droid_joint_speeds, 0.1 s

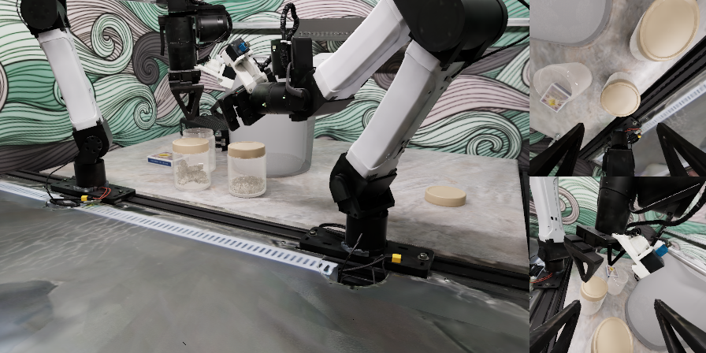R joints 65 59 20 33 -4 -22, 137 19 209, 36 93 -11, 88 -30 38, 94. L joints -49 76 72 -83 -1 -1, 142 141 177, 5 -3 -100, -75 -66 -2, 92. Camera -626 -463 324, 84 45 -30, 47 -88 0

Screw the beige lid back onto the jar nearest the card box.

[0.00, 0.00, 0.00, 0.00, 0.00, 0.00, 0.00, 0.00, 0.00, 0.00, 0.01, 0.00, 0.00, 0.00]
